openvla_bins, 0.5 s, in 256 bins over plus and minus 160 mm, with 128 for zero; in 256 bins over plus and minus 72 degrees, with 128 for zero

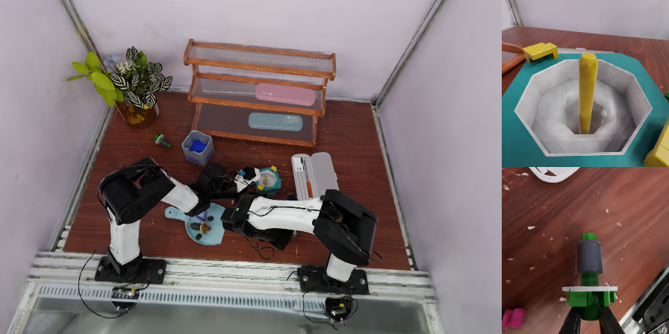R 106 206 840, 51 30 80, 70 39 -60, 14. L 34 68 901, 93 -3 37, 22 84 -49, 58. Camera 883, 2 -51 -86

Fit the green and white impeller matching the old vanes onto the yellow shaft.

141 117 89 115 115 152 0 135 136 122 127 127 127 47
